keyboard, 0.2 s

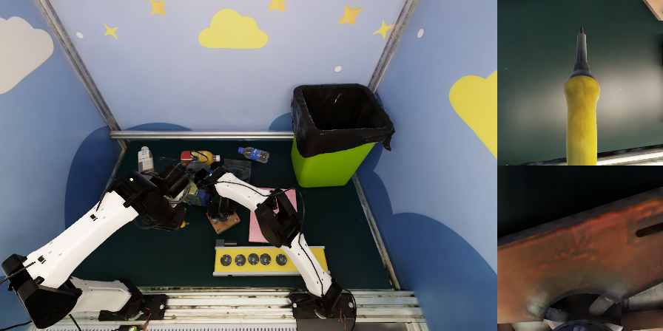R -94 838 428, 1 100 -1, 97 0 26, 39. L -224 666 310, 2 99 14, 98 0 -17, 14. Camera 879, 1 77 64, 100 -1 0

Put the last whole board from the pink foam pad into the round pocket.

R> x10 L> x14
